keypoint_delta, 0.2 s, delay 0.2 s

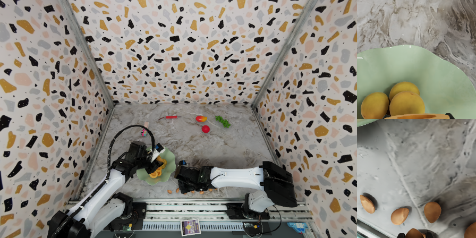R 34 827 241, -33 93 14, 90 27 35, 16. L -96 756 349, 58 70 41, 60 -3 -80, 44. Camera 876, 1 76 65, 100 -1 0

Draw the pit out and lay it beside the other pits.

R475529498511495548506489540 L474493513457537487457535475
